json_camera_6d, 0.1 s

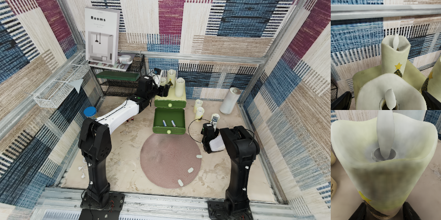R 319 113 959, 43 -38 82, 89 35 -30, 47. L -18 -157 819, 45 -51 73, 89 35 -30, 85. Camera 817, 1 -66 -75
{"right": {"position": [0.319, 0.113, 0.959], "rotation": [0.171, -0.859, -0.483, 0.889, 0.346, -0.301], "gripper": 0.047}, "left": {"position": [-0.018, -0.157, 0.819], "rotation": [0.100, -0.785, -0.611, 0.888, 0.348, -0.301], "gripper": 0.085}}

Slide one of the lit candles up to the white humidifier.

{"right": {"position": [0.357, 0.101, 0.973], "rotation": [0.159, -0.867, -0.472, 0.900, 0.324, -0.291], "gripper": 0.047}, "left": {"position": [-0.017, -0.153, 0.825], "rotation": [0.112, -0.798, -0.592, 0.888, 0.348, -0.302], "gripper": 0.084}}
